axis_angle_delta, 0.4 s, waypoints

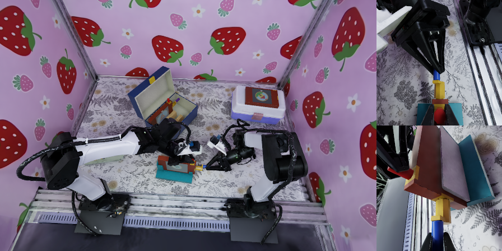R 148 -124 90, -28 87 -41, 72 -9 -69, 12. L 150 -49 146, -8 -74 -67, -99 12 -1, 11. Camera -194 -42 911, 56 1 -83, 4 -100 1

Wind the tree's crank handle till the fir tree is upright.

right position: 2.0 -0.4 -2.0; rotation: 0.28 -0.95 -0.12 2.9; gripper: 0.8
left position: -0.4 1.6 -2.6; rotation: 0.93 0.28 0.26 7.2; gripper: 0.0
